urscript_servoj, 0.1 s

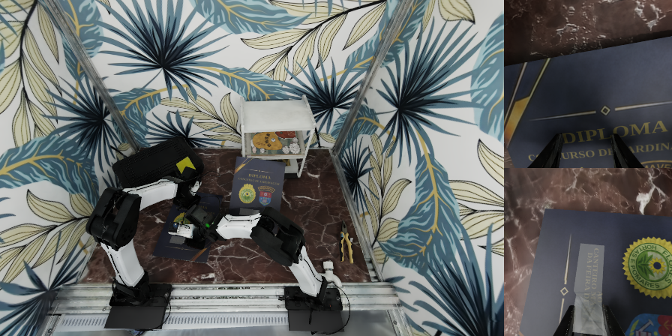R joints 63 121 77 -7 -14 -21, 195 178 38, 2 65 -76, 100 -2 1, 27. L joints -19 107 66 -35 -7 -2, 358 199 26, 24 3 -97, -28 -96 -9, 45. Camera -116 -67 895, 63 -1 -78, 2 -100 3
servoj([1.0915, 2.1081, 1.3371, -0.1306, -0.2527, -0.3685]) # right
rq_move(182) # right
servoj([-0.3380, 1.8609, 1.1432, -0.6163, -0.1213, -0.0268]) # left
rq_move(133) # left

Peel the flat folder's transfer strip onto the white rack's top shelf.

servoj([1.0910, 2.0526, 1.3375, -0.1844, -0.2546, -0.3778]) # right
rq_move(198) # right
servoj([-0.3462, 1.8926, 1.1017, -0.6180, -0.0986, -0.0111]) # left
